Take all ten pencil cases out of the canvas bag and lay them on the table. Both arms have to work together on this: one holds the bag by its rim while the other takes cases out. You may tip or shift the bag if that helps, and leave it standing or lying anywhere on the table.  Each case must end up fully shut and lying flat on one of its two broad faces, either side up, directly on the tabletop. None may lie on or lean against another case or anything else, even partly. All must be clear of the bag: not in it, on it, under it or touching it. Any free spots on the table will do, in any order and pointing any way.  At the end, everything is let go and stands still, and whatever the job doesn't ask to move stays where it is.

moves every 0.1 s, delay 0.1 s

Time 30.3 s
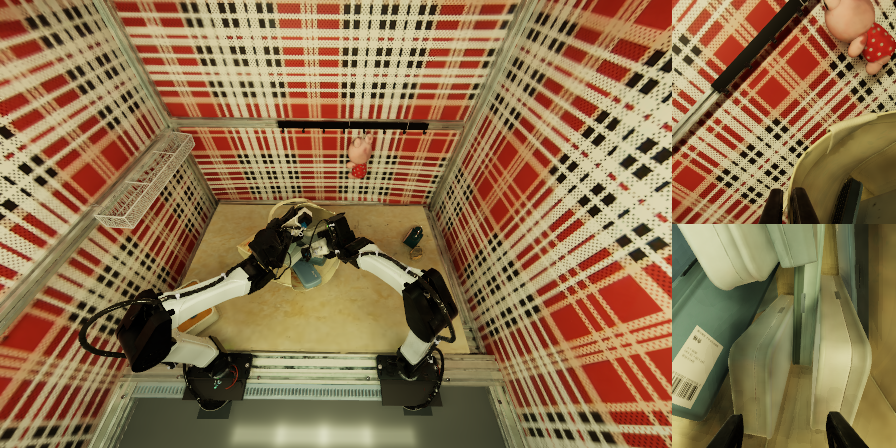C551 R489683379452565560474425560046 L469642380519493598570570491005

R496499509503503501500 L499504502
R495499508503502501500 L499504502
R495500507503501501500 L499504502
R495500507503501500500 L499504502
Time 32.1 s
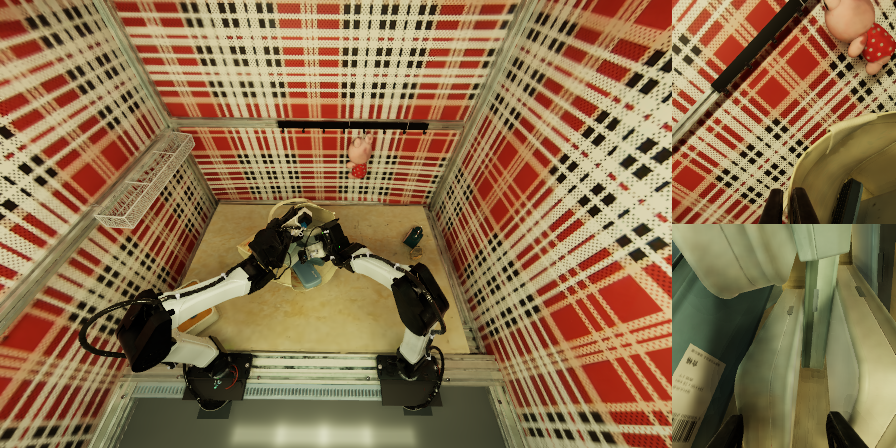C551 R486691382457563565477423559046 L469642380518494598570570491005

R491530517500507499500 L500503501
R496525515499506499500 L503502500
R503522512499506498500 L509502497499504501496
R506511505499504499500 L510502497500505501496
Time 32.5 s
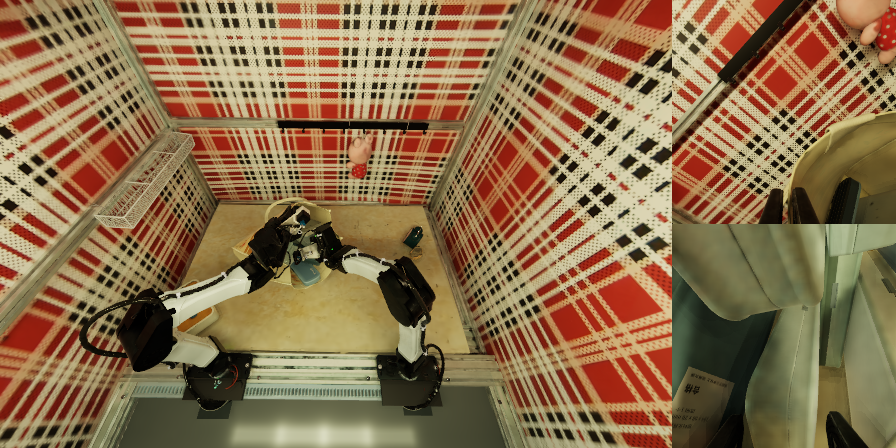C551 R482698385459562567478422559045 L466642381513494599571571495005

R506504502 L510502497500505501496
R506504501499502500460 L510502497500505501496
R505504501499502500460 L509502497500505501496
R505505500498501500467 L508502498500504500496
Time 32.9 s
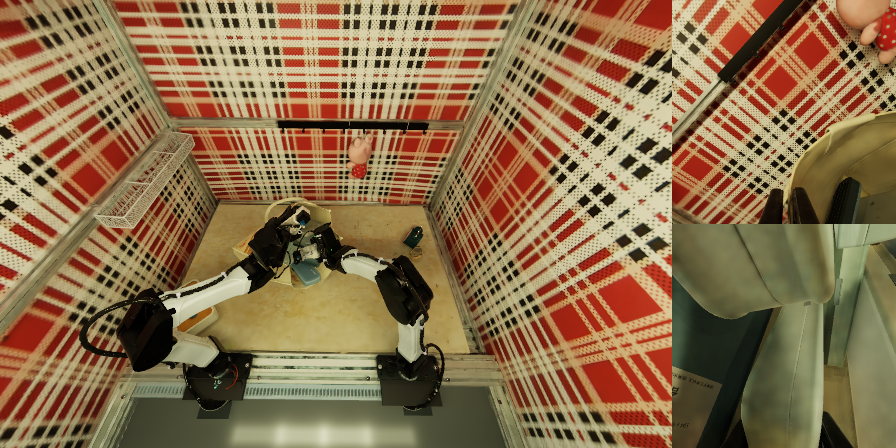C551 R482699386460562568479422559034 L466642381513494599571571495005

R505505500498501500467 L507502498500504500496
R505505500498501500467 L506502498500504500496
R511497490499502498490 L506502498500504500496
R518489480499503497490 L506501498500504500496
R524475466500503496490 L507502498500504501496
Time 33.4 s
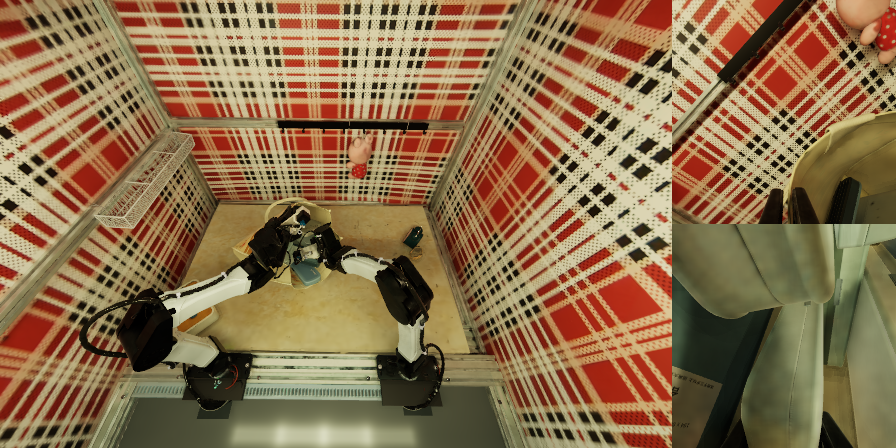C551 R482699385460562568479422559034 L467642381514494599570571494005

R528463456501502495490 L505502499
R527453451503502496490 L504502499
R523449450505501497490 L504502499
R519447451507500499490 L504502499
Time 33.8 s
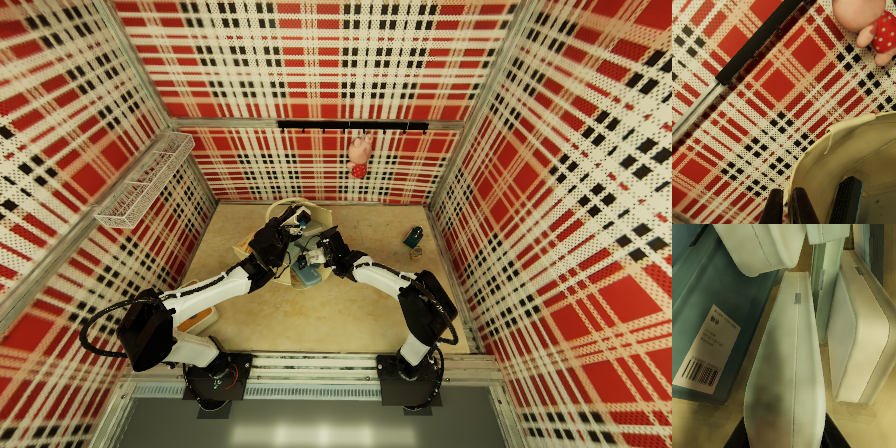C551 R490688374463562569480422559031 L467642381515494599570571494005

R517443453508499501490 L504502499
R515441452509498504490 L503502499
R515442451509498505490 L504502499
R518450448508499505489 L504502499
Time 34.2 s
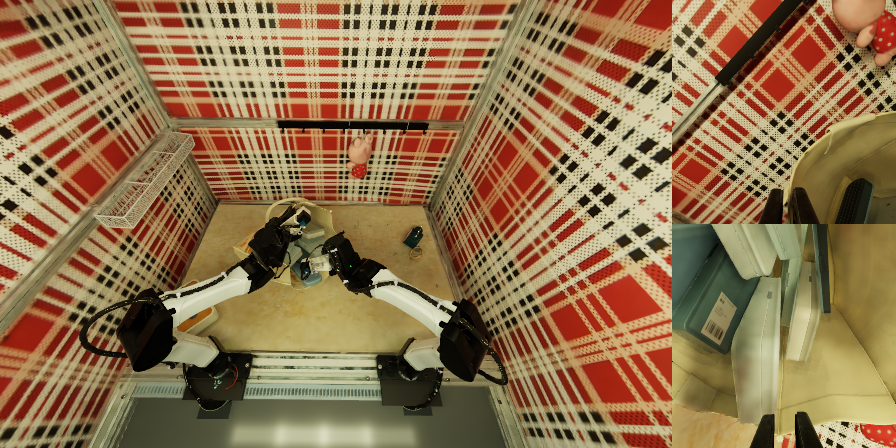C551 R495670359460554574483417552005 L467643381515494599570571494005

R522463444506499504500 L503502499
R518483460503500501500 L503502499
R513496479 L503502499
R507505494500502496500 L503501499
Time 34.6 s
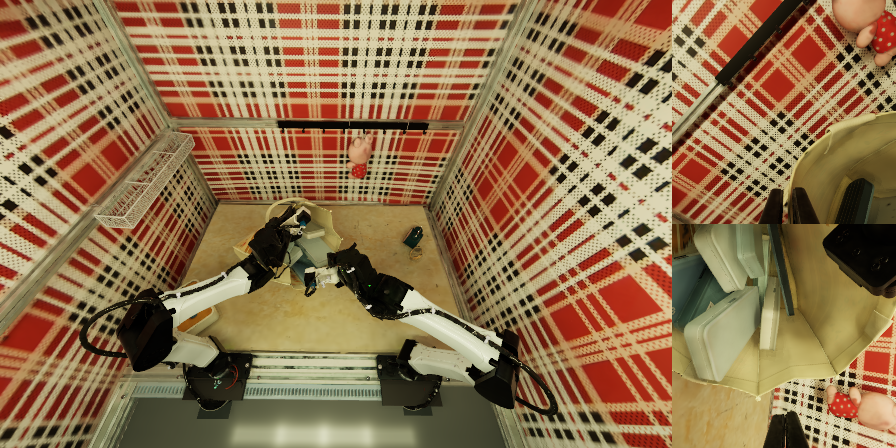C551 R499656345454544577489411545000 L467643381515494599570571494005

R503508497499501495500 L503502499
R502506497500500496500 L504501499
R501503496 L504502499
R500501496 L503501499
